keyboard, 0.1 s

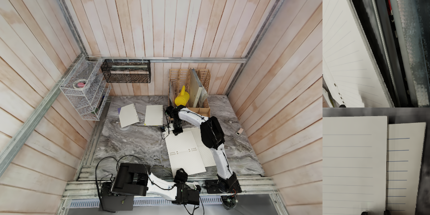R 115 862 458, 0 99 -12, -17 11 98, 16. L 127 860 184, 24 67 70, -23 74 -63, 55. Camera 884, 1 77 63, 100 -1 0

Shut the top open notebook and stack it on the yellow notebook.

R> s2 x1
